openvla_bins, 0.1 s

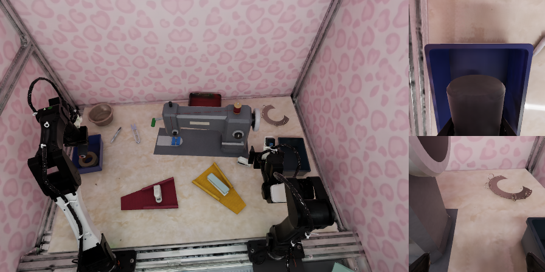R 251 55 1052, 3 -60 80, 100 1 -3, 92. L -522 33 1055, -3 43 90, 98 -16 11, 39. Camera 998, 0 -56 -83

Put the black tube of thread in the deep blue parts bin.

128 128 128 128 128 128 255 128 131 131 128 128 128 0
